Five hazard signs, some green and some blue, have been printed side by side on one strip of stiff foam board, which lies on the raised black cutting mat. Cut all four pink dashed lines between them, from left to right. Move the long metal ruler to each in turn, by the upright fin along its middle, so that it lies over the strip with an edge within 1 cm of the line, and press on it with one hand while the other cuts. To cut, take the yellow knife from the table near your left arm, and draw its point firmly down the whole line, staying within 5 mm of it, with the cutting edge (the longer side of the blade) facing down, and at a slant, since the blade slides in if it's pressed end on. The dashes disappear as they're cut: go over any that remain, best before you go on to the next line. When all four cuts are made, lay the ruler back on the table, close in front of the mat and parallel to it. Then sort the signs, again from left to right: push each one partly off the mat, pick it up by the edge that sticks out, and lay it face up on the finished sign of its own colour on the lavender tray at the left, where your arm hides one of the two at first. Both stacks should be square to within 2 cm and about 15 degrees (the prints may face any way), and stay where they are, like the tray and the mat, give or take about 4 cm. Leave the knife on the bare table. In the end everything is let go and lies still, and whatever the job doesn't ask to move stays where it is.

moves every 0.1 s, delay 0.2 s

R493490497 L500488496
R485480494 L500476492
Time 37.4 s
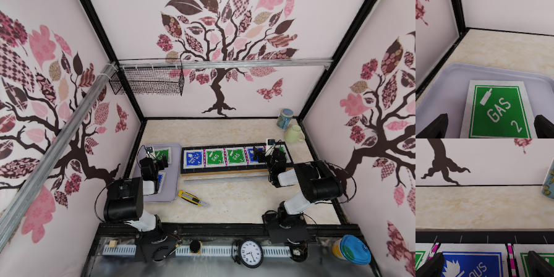C552 R573704390488524596599506511094 L419706380481537591598498521094

R473474483498491497491 L508461481499508502500
R465474476495482493491 L516454472498516504500
R466492468490471487481 L529472463493532508493
R463511463485461482486 L542495457487544511493
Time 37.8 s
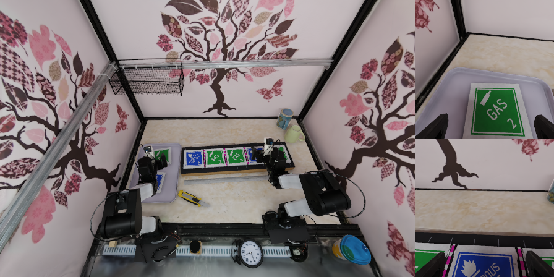C552 R566694386481521596598504518086 L421694375484534593599499517094

R461527458481454479479 L553517454482555514491
R460531454480450478486 L562523451482562514495
R458526451482446479479 L567518448484566514493
R457522447484444480486 L568513445487568513495
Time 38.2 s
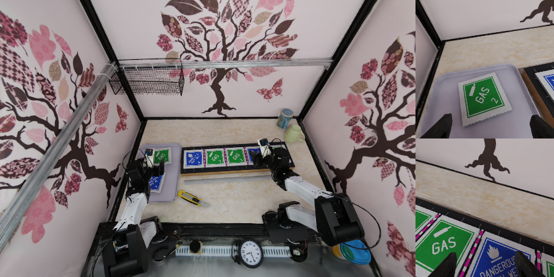C552 R557695377453538580584492553059 L431693363518545587596511475083

R459522445484444481479 L567511442488568512492
R461523441483445481486 L564512438488567511495
R464524440483446482481 L563512434488567510493
R468523440484449483488 L560509432488566510495
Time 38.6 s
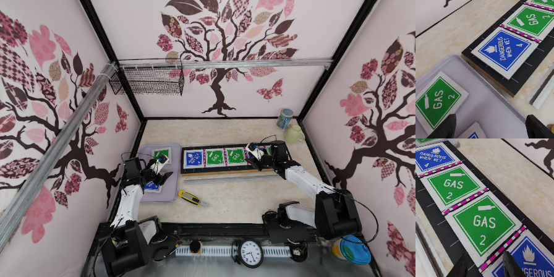C552 R546699367432559543545487588033 L448697350555562555560516422074

R479530450487461487491 L555507432488564509492
R488535459489472491500 L550505433488562510495
R496532472492483495500 L536513443489550509495
R498526481494490498500 L524520453490540509500
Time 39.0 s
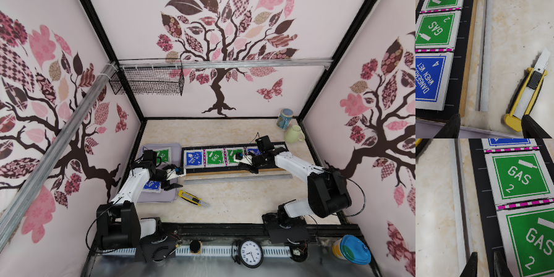C552 R538707356432573507503493600019 L467701333568573504496510401065

R499517485496494500500 L509522468492523506500
R499509488496496501500 L501519482495512504500
R498504490497497501500 L498510489497505501500
R498503490496498501500 L498506491497503501500
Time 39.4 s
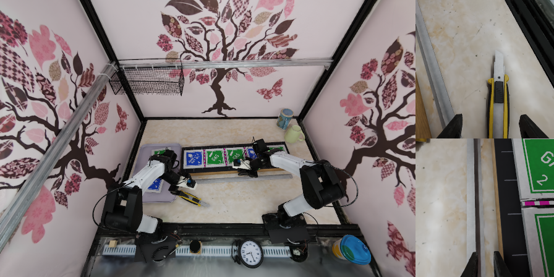C552 R538713354433575501496495600019 L473707323560577479464502407062

R498503490496498501500 L499503492497502500500
R499503489495498501500 L499501492496501500500
R499503490495498501500 L499501491496501500500
R499502492496499501500 L499501491495501500500
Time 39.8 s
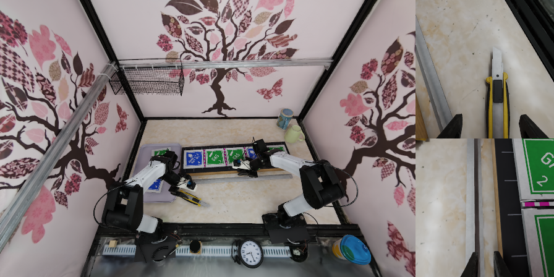C552 R537713353433574501496495600019 L473708323559578479463504407062

R500502493497499500500 L499501491495501500500
R500501495 L499500492496500500500
R500500497 L500499494497500500500
L500498496
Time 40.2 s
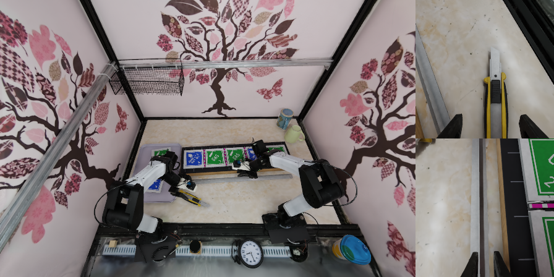C552 R537714352433574498494497600019 L472709322559577477462501408062

L500498499
L501498500
L501498501
L501498501
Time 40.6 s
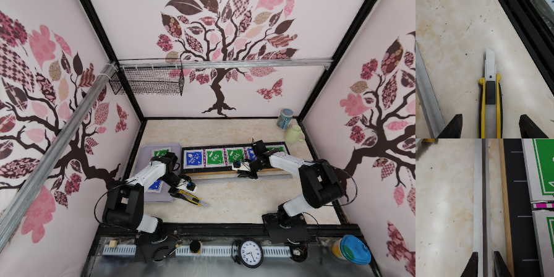C552 R537714351433574497494498600019 L472709321559577475462499408062

L501498502
L501498501
L501498501
L501498501
L501499502
L501499502
R501508498 L500506501
R501516495 L499513501
R501519495 L498526501
R500517499 L498537500
R499514504 L498541501
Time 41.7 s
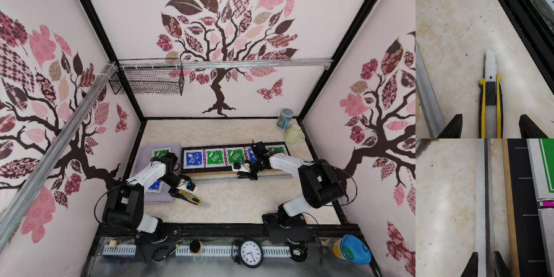C552 R538717348433574496494500600019 L472711320559577475462500408062

R499513505 L499539504
R500514504 L500531507503500500500
R500514503 L500525507504500500500
R500510503 L500517506503500500500
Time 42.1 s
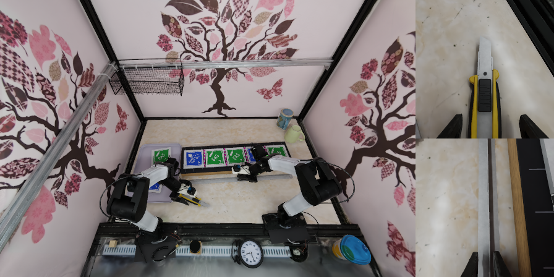C552 R537721349433574497494499600019 L472722319559576473462497408062

R500506503 L499512503
R500503504 L499508502
R500503503 L498507500
R500504502500500500481 L498507499499500501460
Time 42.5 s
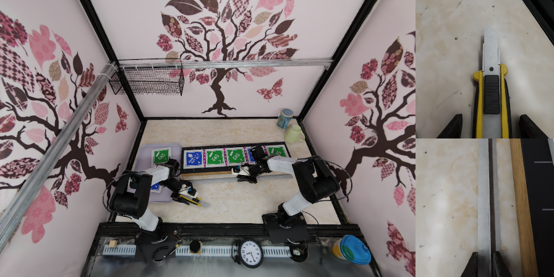C552 R537723349433574497494498600019 L472724321559577476462500408062

R500503501500500500481 L498507498499500501460
R501502500500500500494 L498506498499500501460
R501502500 L498506499499500501461
R501502500 L498506499500500501461
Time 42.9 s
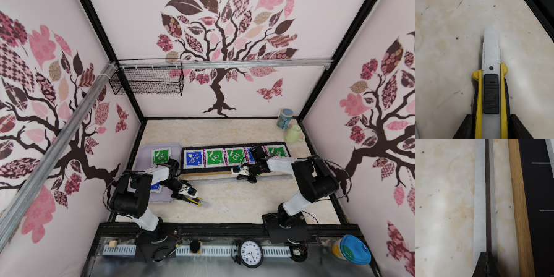C552 R537723350433574497494498600002 L472724321560577475462500408040

R501502499 L498506499500500501461
R501502499 L498498498
R501502499 L498490498
R501496499 L497475498
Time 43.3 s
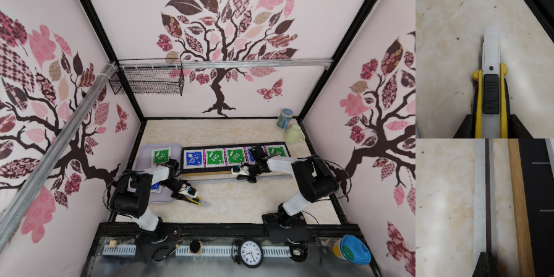C552 R537723350433574497494498600002 L472724321560576475462500407040

R501490499 L497460498
R500479499 L497444502501496501490
R500468499 L496436503501492501490
R500458501 L493431500498486501490
R499451505 L491429498495481501490
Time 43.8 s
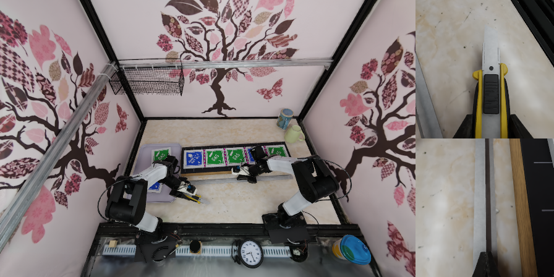C552 R538721348434575495494501600002 L472710323561577481465504406040

R498449505503500501498 L492436497494480501490
R498450503 L494445495494482501490
R499456501 L497465493494488500490
R500461500 L498479493494492500490
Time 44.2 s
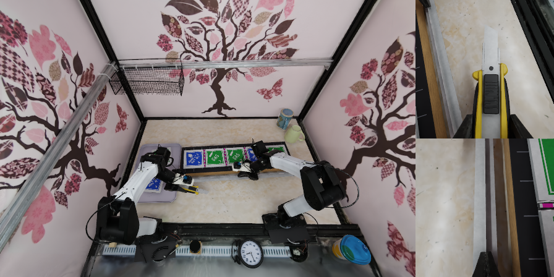C552 R537711349433574496494500600002 L470694325563577491480504402040

R500471499 L499487495496495500490
R500478500 L500488497498497499490
R500481502503500501498 L501489499
R499481504504500502498 L501489500
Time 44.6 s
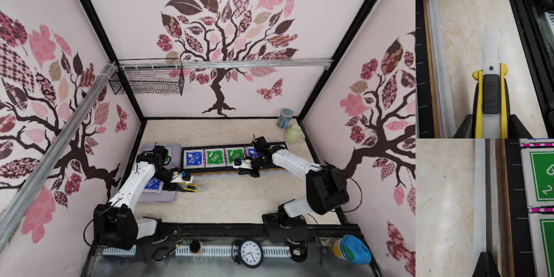C552 R538706348434575494494502600002 L469691323563577489485499401040

R498481505505500502498 L501490501
R497481506506500502498 L501492500
R497483506506500502498 L501495500
R498489504503500502498 L501497499
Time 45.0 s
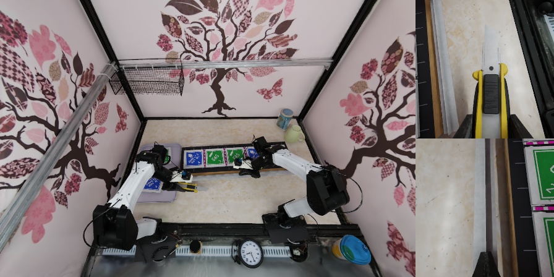C552 R538703349434575496494500600002 L469689323563577491487499401040

R500496502 L501499500
hold
hold
hold
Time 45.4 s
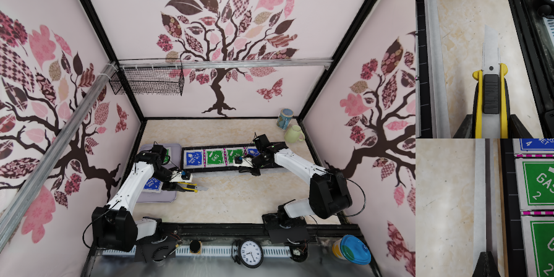C552 R537701349433574497494498600002 L469688322564577490487499401040

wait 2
R497487502500502500498
R495475503500504500498
R485476509500515501498
R478485513499525500498
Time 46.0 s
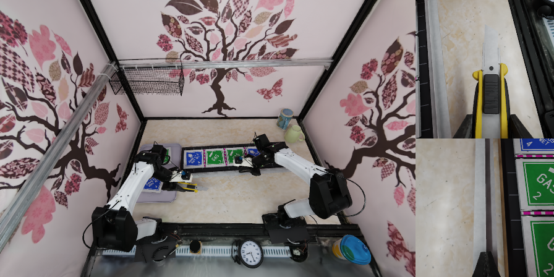C552 R537698350433574498494498600002 L470688322564577491487499401040

R473496516498533500498
R472502524498538500498
R473504535499542500498
R472501545502544501498
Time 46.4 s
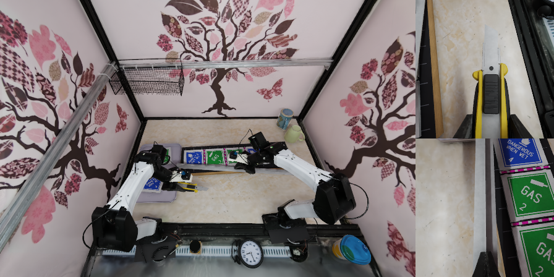C552 R528694351434575509514500599002 L470688322564577491487499401040

R471500558503545501498 L499495509496488499490
R470496567504545502498 L497491517490476497490
R469488556507545503498 L495484530481457494490
R469484538509545504498 L494479540473443490490
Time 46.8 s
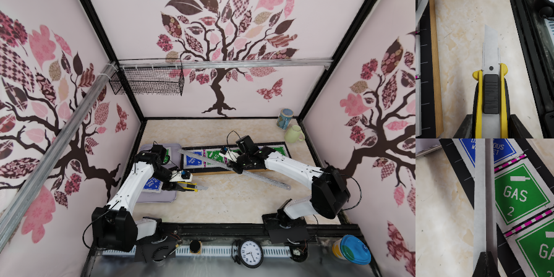C552 R518698362447579530552502585002 L469687325566575496500494400040

R471485520509544504498 L494478545466435485490
R473488517508545504498 L494479549463431480490
R476490526508547503498 L494483551460432474490
R480491533507548503498 L494487553459433469490
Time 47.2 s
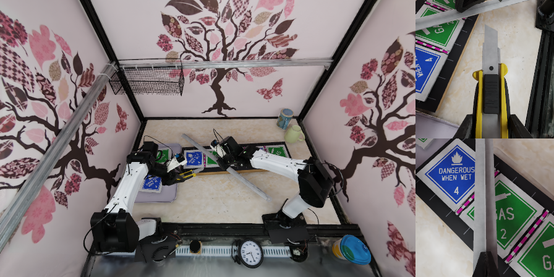C552 R507697363458578546574500567002 L467681336570570514549467419040

R483494535508547502498 L493496554456437463490
R486497533508545501498 L492502557455438458490
R492507526507539500498 L491510561454441452490
R497514520507533499498 L490518565453443447490
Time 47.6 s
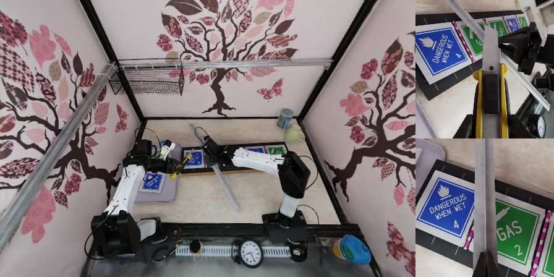C552 R496697370478578559594501534002 L465678350574558535567429478040

R506519514507523498498 L490522562458450449490
R509519511507516498498 L490521558463456452490
R508514509508510499498 L492510546476468465490
R507511508509508499498 L494498533489479477490
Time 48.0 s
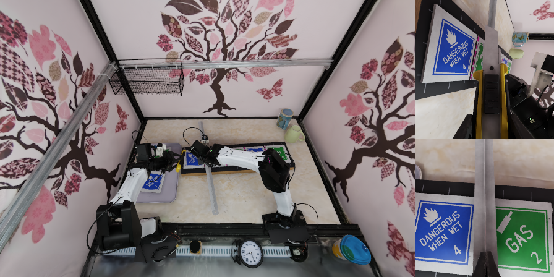C552 R493704373492579561599500513002 L463686364575546548530412537040

R506511508509506498498 L496489523499488488490
R505509509509505498498 L497489514503494494490
R504506508508505498498 L497496509503496498490
R504503508508505498498 L497500506503497500490
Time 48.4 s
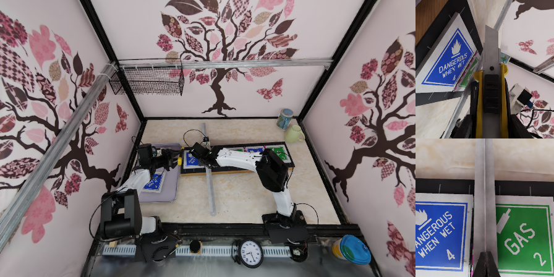C552 R493707373493579561599501511002 L462686371575537555506414551040

R504501508508505498498 L497501506503497501490
R504500508508504498498 L497502505503498501490
R504499508509504498498 L497502505502498501490
R504499508509504498498 L498503504
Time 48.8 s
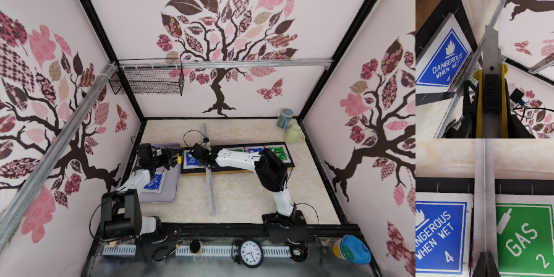C552 R493708373493579561599501510002 L462685371575535556504413550040

R505500507508504498498 L498503502
R505500506506504498498 L499502501
R504499505504503499498
R503498503503502499498
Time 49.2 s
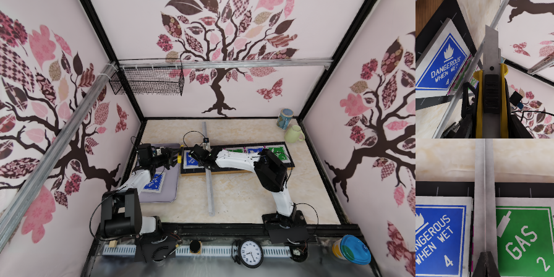C552 R494708374495575566600500508002 L461685372574535558504413549040

R502498501
hold
hold
hold
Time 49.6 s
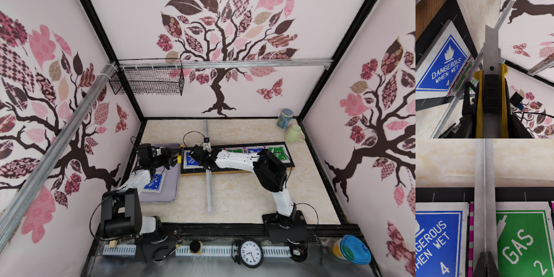C552 R494708376497573568600499506002 L461685372573536558504413549040

hold
R500504499
R501509499
R501510500
R499510500
R498506501501500501514
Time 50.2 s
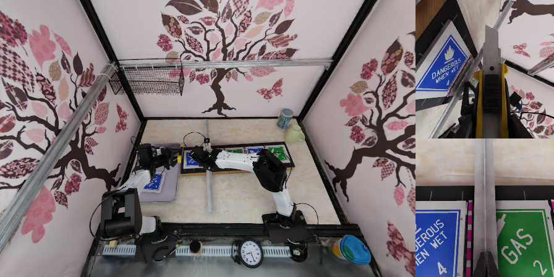C552 R495710375497574568600498506002 L461685372573536558504413549040

R497504501501500501514
R498503501500500501512
R500505499
R501506498
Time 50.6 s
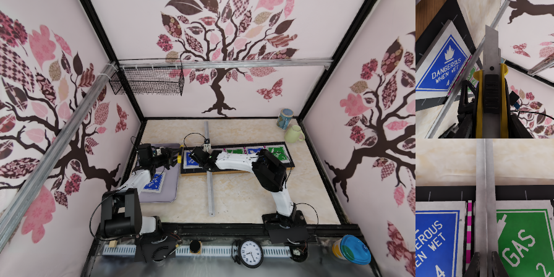C552 R494710376497572569600499506015 L461686372573536558504413549040

R501506498
R502498497498499499512
R502490497498499499512
R502478497498499499507
